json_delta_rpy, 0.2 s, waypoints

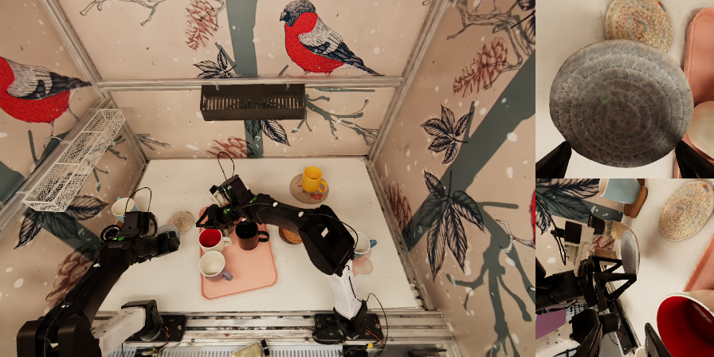R 276 161 161, -14 87 -46, 31 -41 -86, 37. L 234 304 80, 40 -7 -92, 26 -95 18, 90. Camera -127 -65 877, 65 1 -76, -1 -100 -1

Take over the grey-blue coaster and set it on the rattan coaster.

{"right": {"position": {"x": 3.5, "y": 38.9, "z": 7.0}, "rotation": {"roll": 3.3, "pitch": -3.5, "yaw": -1.1}, "grip": 0.39}, "left": {"position": {"x": 8.1, "y": -0.8, "z": 15.5}, "rotation": {"roll": 2.0, "pitch": -6.7, "yaw": -12.9}, "grip": 0.93}}
